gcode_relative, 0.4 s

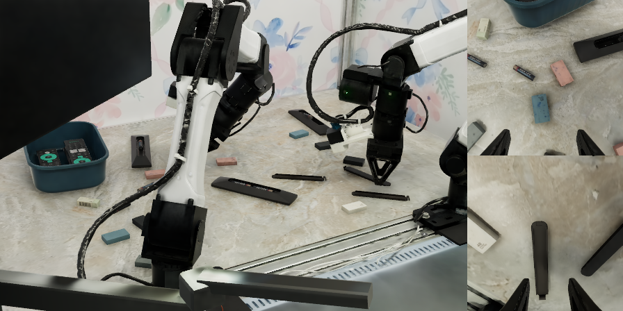R 138 -211 48, 7 1 -100, 76 -65 5, 38. L 346 106 89, 40 49 -77, 78 -62 1, 60. Camera -829 658 639, 80 -44 -40, -48 -88 1

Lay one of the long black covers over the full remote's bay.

T1 G91 G1 X0.7 Y0.0 Z0.4 A-0.2 B-0.3 C0.0 S36.7
T2 G91 G1 X0.0 Y0.0 Z0.0 A0.0 B0.0 C0.0 S60.0
